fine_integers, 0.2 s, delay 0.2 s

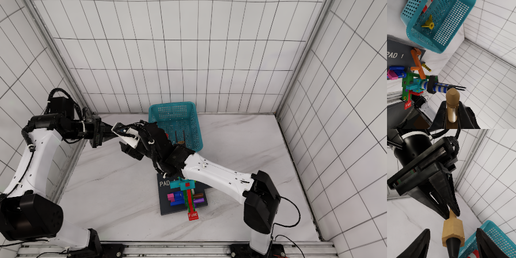R 314 171 333, 59 77 -25, 79 -49 36, 58. L 344 215 318, 36 -79 -49, 60 -20 78, 11. Camera -123 -60 886, 65 0 -76, 0 -100 0
31373,17093,33286,-18005,-13661,-16887,5770,34401,21451,31842,18709,9084,-280,1123

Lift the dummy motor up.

32071,17901,32776,-17926,-13936,-16946,5860,34401,21451,31842,18700,9075,-289,0
